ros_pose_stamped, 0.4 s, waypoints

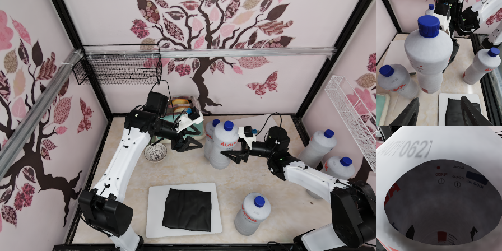R 333 -44 277, 24 97 -5, 97 -24 5, 77. L 302 64 353, 7 -86 -51, -99 -10 4, 54. Camera -128 87 918, 66 1 -75, -1 -100 -2
right_pose: {position: {x: 0.3331, y: -0.0439, z: 0.2773}, orientation: {x: -0.560, y: -0.461, z: -0.553, w: 0.410}}
right_gripper: {position: 0.0768}
left_pose: {position: {x: 0.3019, y: 0.0639, z: 0.3531}, orientation: {x: 0.652, y: -0.575, z: 0.354, w: 0.345}}
left_gripper: {position: 0.0541}

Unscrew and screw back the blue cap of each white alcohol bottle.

right_pose: {position: {x: 0.3122, y: -0.0886, z: 0.2212}, orientation: {x: -0.556, y: -0.485, z: -0.495, w: 0.458}}
right_gripper: {position: 0.0363}
left_pose: {position: {x: 0.3077, y: 0.0090, z: 0.3735}, orientation: {x: 0.644, y: -0.580, z: 0.363, w: 0.341}}
left_gripper: {position: 0.0544}
